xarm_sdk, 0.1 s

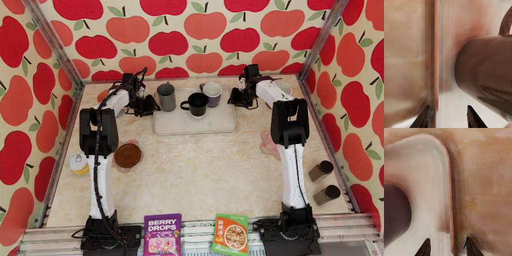R 559 -189 22, 34 37 -87, -4 -91 -40, 39. L 530 174 25, 26 -51 -82, 5 -84 54, 40. Camera -135 20 890, 54 -1 -84, -4 -100 -2
right.set_servo_cartesian([558.6, -188.6, 22.1, -154.9, -17.2, -10.1])
right.set_gripper_position(356)
left.set_servo_cartesian([530.4, 174.3, 25.0, 146.4, -11.1, 10.7])
left.set_gripper_position(364)

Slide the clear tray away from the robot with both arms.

right.set_servo_cartesian([550.8, -193.4, 26.6, -156.5, -17.0, -7.7])
right.set_gripper_position(369)
left.set_servo_cartesian([518.8, 185.6, 27.9, 151.4, -11.3, 7.4])
left.set_gripper_position(368)
